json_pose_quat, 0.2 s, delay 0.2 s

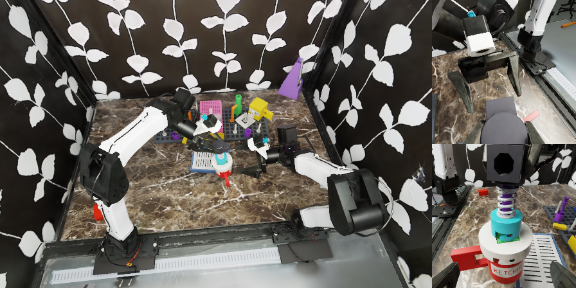R 232 -108 168, 7 98 -20, 100 -7 -2, 90. L 243 -32 248, -38 -82 -43, -91 42 2, 36. Camera -160 3 880, 55 -4 -84, -9 -100 -1
{"right": {"position": [0.232, -0.108, 0.168], "rotation": [0.437, -0.573, -0.522, -0.457], "gripper": 0.090}, "left": {"position": [0.243, -0.032, 0.248], "rotation": [0.454, 0.459, -0.710, 0.282], "gripper": 0.036}}

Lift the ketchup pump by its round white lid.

{"right": {"position": [0.234, -0.096, 0.165], "rotation": [0.437, -0.571, -0.521, -0.460], "gripper": 0.089}, "left": {"position": [0.243, -0.032, 0.247], "rotation": [0.454, 0.460, -0.709, 0.282], "gripper": 0.000}}
